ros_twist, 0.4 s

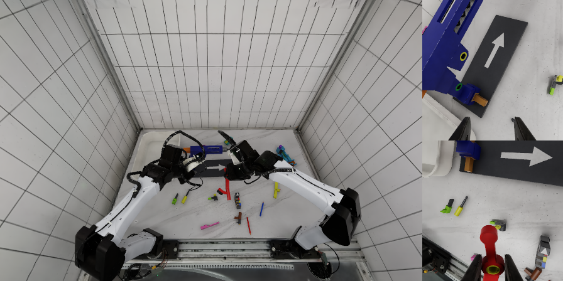R 258 -18 206, 24 45 -86, 23 -89 -40, 21. L 290 147 208, 50 -43 -75, -83 -49 -27, 37. Camera -120 61 893, 65 0 -76, 0 -100 0

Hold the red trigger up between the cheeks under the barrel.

right_twist: {linear: {x: 0.002, y: 0.000, z: -0.001}, angular: {x: 0.01, y: -0.01, z: 0.01}}
right_gripper: {position: 0.000}
left_twist: {linear: {x: -0.038, y: -0.032, z: 0.016}, angular: {x: -0.23, y: 0.63, z: 0.15}}
left_gripper: {position: 0.031}
